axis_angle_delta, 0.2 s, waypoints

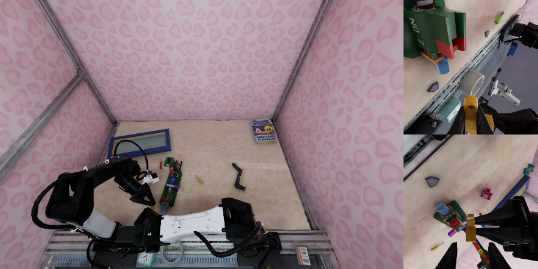R 81 144 147, 60 31 -74, 35 73 59, 37. L 135 157 107, -45 -70 -56, -7 -60 80, 14. Camera -114 -80 884, 64 1 -77, 0 -100 -2

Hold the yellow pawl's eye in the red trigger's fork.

right position: 0.8 0.4 -1.2; rotation: -0.59 0.46 -0.66 1.0; gripper: 3.8
left position: 0.0 0.0 0.0; rotation: -0.26 -0.89 -0.36 0.6; gripper: 0.0
